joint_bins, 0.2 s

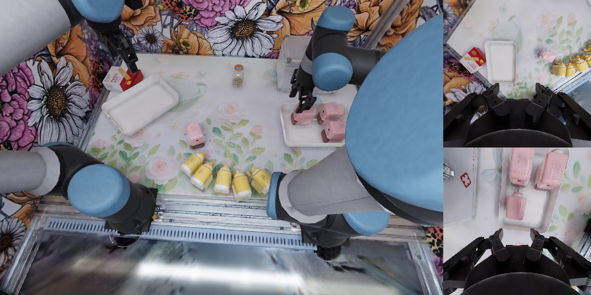R joints -188 -98 133 -124 -90 70, 377 -223 126, 0 0 -100, -98 -21 0, 64. L joints -205 -116 116 -89 -89 17, 330 304 304, -1 3 -100, -66 -75 -1, 85. Camera -120 10 689, 47 3 -88, 7 -100 0

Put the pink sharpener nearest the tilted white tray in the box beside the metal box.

131 129 127 128 128 124 194 128 128 128 128 128 128 255
